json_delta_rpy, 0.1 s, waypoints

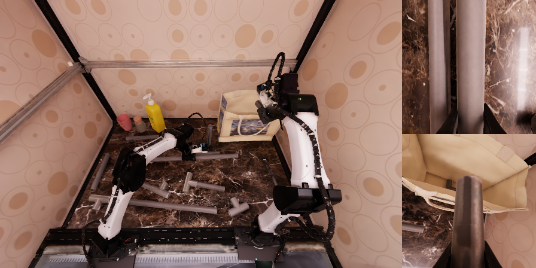R 407 -367 358, 65 -18 -74, 17 -91 37, 31. L 394 -41 40, 1 -41 -91, -100 3 -3, 26. Camera -55 -51 795, 64 -4 -77, -6 -100 1

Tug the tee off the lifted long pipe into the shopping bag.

{"right": {"position": {"x": 76.2, "y": 11.3, "z": 18.4}, "rotation": {"roll": 11.1, "pitch": -11.9, "yaw": -16.3}, "grip": 0.00}, "left": {"position": {"x": 1.0, "y": 0.9, "z": 0.4}, "rotation": {"roll": -0.2, "pitch": -0.2, "yaw": 0.0}, "grip": 0.00}}
